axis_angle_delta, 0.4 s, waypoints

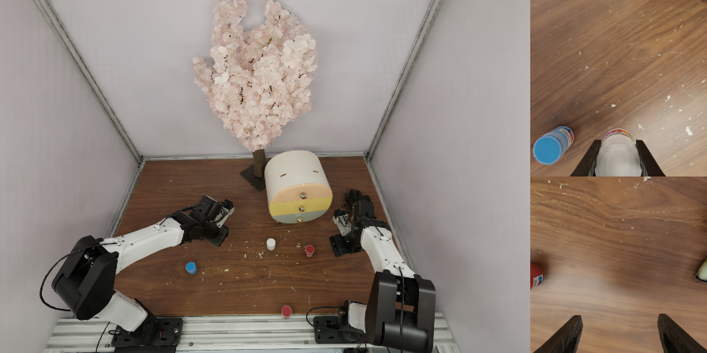R 244 -332 60, 24 6 -97, 23 -97 0, 66. L 300 99 72, 37 -24 -90, -55 -83 0, 32. Camera -121 -76 890, 64 2 -77, -1 -100 -3

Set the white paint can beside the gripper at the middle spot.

right position: 0.0 0.0 0.0
left position: -5.6 -7.0 -0.6; rotation: -0.23 -0.29 -0.93 7.3; gripper: 2.8
